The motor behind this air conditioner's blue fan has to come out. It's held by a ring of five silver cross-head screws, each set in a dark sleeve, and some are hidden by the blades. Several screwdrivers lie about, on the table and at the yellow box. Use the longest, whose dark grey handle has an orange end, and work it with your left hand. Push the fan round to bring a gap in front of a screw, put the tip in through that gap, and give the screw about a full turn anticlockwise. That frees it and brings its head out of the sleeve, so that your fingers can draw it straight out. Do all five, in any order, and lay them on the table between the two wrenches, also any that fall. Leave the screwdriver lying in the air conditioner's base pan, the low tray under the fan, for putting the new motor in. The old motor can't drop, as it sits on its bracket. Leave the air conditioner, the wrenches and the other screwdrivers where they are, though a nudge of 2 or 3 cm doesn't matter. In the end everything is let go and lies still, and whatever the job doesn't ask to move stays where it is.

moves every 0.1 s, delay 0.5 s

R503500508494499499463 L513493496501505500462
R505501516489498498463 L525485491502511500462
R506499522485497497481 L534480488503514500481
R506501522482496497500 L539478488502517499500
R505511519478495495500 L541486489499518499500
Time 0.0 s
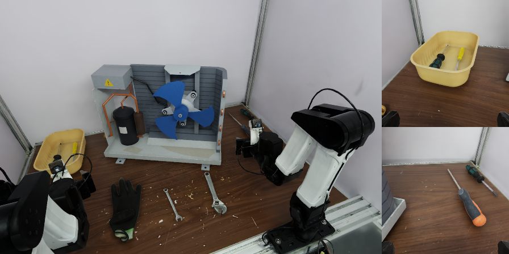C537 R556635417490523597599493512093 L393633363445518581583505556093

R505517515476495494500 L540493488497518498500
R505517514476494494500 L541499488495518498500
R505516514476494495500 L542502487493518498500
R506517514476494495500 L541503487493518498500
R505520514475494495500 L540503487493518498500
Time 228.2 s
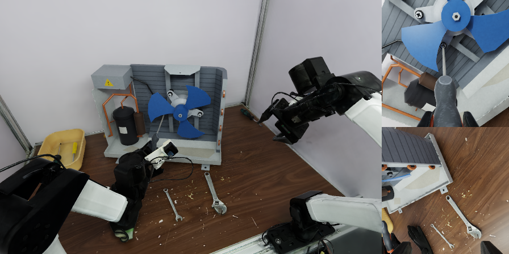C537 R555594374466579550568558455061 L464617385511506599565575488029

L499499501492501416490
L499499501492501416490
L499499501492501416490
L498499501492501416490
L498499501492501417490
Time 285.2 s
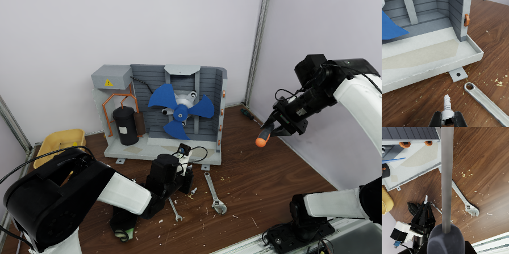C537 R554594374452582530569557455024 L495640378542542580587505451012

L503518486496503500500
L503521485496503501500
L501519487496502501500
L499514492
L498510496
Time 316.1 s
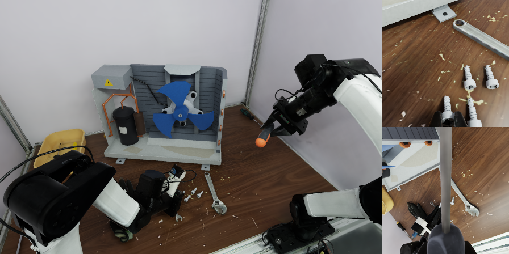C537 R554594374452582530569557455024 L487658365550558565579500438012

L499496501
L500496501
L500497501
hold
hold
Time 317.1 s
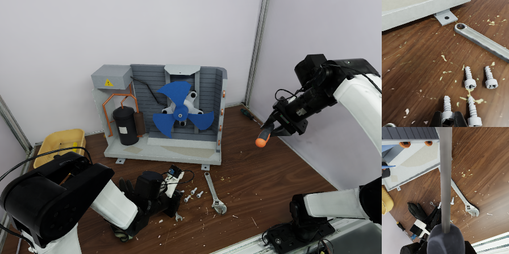C537 R554594374452582530569557455024 L486657365550555566579500439012

hold
hold
hold
L499483501
L499465502501499500500
L494450517505496498507
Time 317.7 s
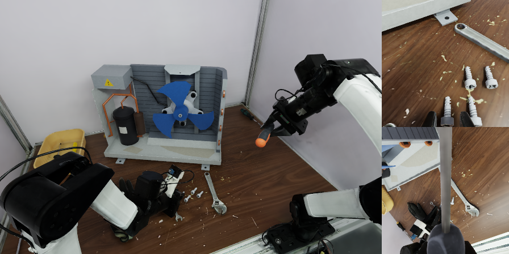C537 R554594374452582530569557455024 L486657365550555566580500439023

L490448530508492497507
L483460541508488497500
L478468546508485497500
L477466551511484496500
L478463556513483495500
L478461558515483494500
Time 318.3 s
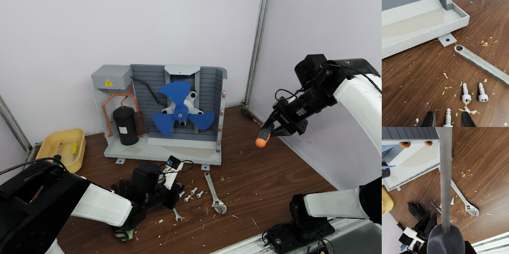C537 R554594374452582530569557455024 L487646366551551569580501440025

L478457558517482493500
L477454558518482492500
L477453558518482492500
L477456555517483493500
L478460551516484493500
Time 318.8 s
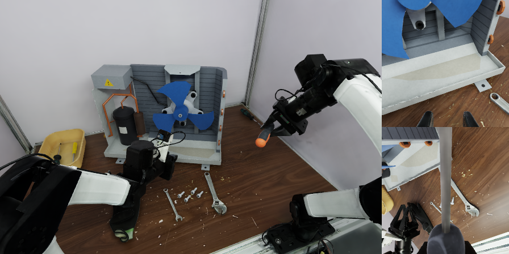C537 R554594374452582530569557455024 L479627386539535585590505456029

L482470546513487494500
L486479543510490495500
L491490540506493497500
L495497537503495498500
L501498531501497499500
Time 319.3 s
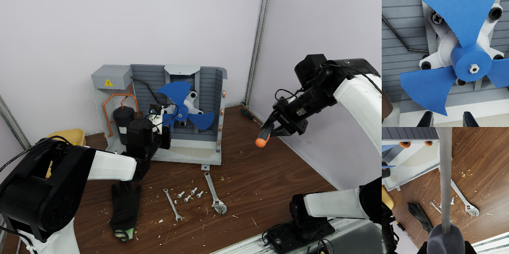C537 R554594374452582530569557455024 L472609408522513597597504477029

L505498527
L510495517
L515493510496499500500
L520494505496499500500
L527493502496500501500
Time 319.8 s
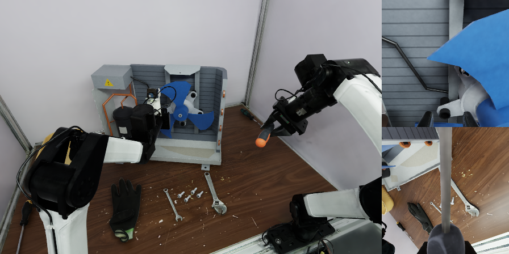C537 R554594374452582530569557455024 L468600423513500599599502487029

L530491500497501500500
L532489500
L528491500
L524492500
L511499502
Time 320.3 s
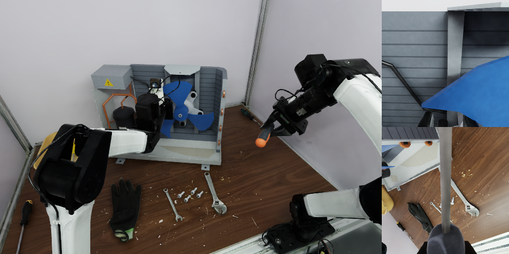C537 R554594374452582530569557455024 L471594428510499600600501490029

L501505504
L498507505
L496510505
L494512505
L492515505
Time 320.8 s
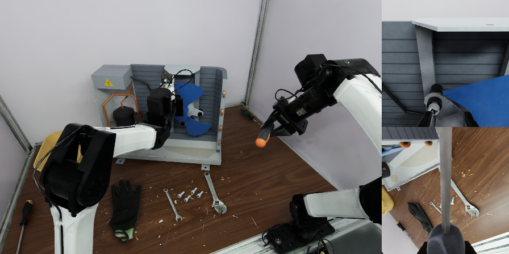C537 R554594374452582530569557455024 L480590427510502599599502490029

L494516504
L496517505
L498516506
L497518507
L497519509
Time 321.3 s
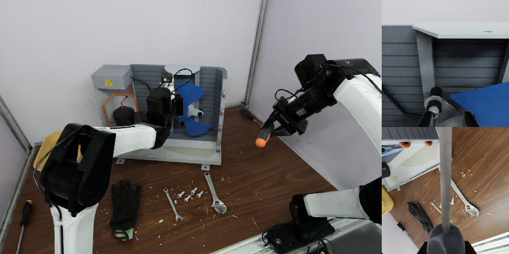C537 R554594374452582530569557455024 L479590427510500599599501490029

L498521510
L501521509
L502517507
L502513506
L502511506
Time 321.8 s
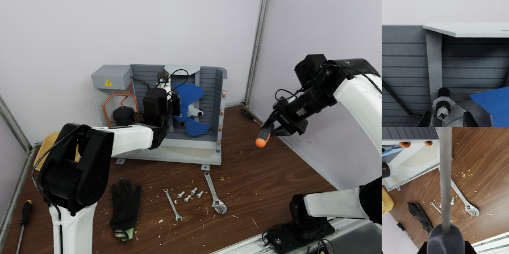C537 R554594374452582530569557455024 L476590428510499599599501490029

L501511506
L501511506
L501509505
L501504503
L501498501
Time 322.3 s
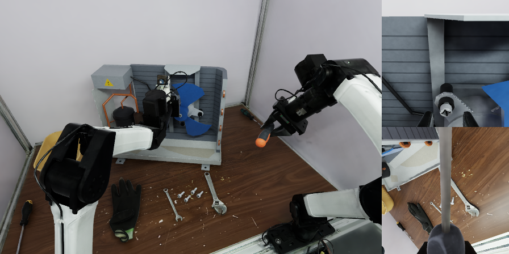C537 R554594374452582530569557455024 L476592429510500599599501490029

L501494501
L500495500
L500497500
hold
hold
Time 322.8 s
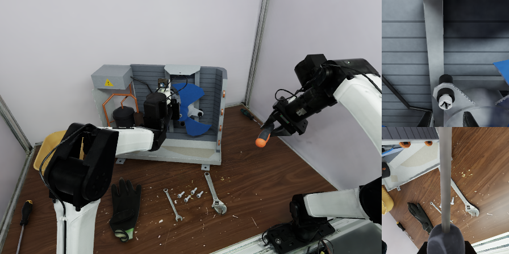C537 R554594374452582530569557455024 L476596430511503599599501489029

hold
L500501501
L500501502
L500501503
L500502504
L499503505
L499505505
L499505505
L499505505
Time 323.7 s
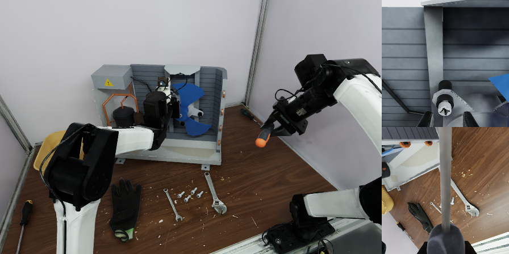C537 R554594374452582530569557455024 L476594431512501599599501488029

L500505505
L500506504
L500507503
L500508503
L500507503
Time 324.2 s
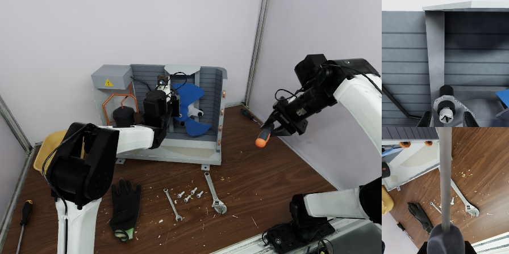C537 R554594374452582530569557455024 L476594432511500599599501489029

L500507503
L500507502497500501500
L500508502497500501500
L500508502497500501500
L500509502497500501500
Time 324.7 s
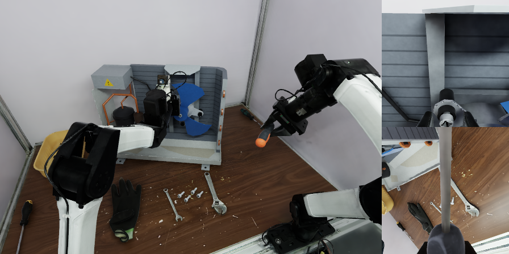C537 R554594374452582530569557455024 L476593433511499599599500489029

L500508502
L499506501
L500502500
hold
hold
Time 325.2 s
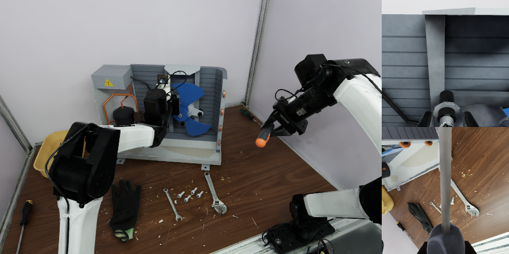C537 R554594374452582530569557455024 L476593434511499599599500489029

L500498500
L500498500
hold
hold
hold
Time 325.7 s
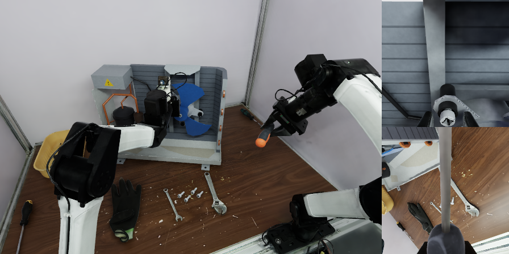C537 R554594374452582530569557455024 L476596434511502599599501489029

hold
L500499500501500500479
L500499500500500500479
L500499500501500500489
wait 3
L500499500500500500504
hold
hold
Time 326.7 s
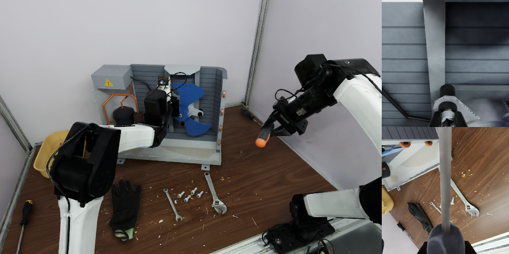C537 R554594374452582530569557455024 L476596434511502599599501489012

hold
L499499494
L499499488
L498499481
L497499475
L496499464
L494499456
L495496456
L497490454
L498486452503499499500
